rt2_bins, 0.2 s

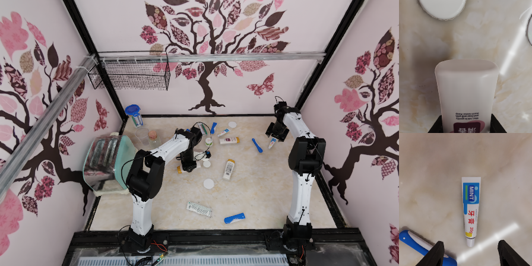R 500 -363 69, 17 -12 -98, -58 -81 -1, 54. L 326 124 61, -1 1 -100, -97 -26 1, 40. Camera -127 63 881, 64 0 -77, -1 -100 -1

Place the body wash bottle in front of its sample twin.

0 128 128 128 128 128 128 107 105 133 126 129 129 104 185
